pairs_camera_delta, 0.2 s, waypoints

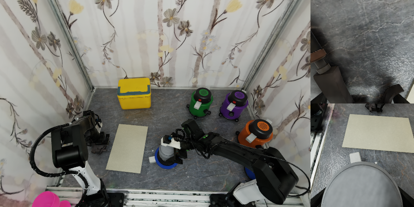R 66 238 836, -73 41 55, 3 -78 63, 98. L -329 238 976, 3 61 79, 100 -4 -1, 99. Camera 920, -1 -63 -77

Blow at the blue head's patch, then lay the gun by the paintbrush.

R: position x=+11 y=-3 z=-17 rotation rx=+0.2 ry=-0.3 rz=-0.4 grip=+1 | L: position x=+4 y=-1 z=-27 rotation rx=-1.0 ry=-0.9 rz=-0.5 grip=+1
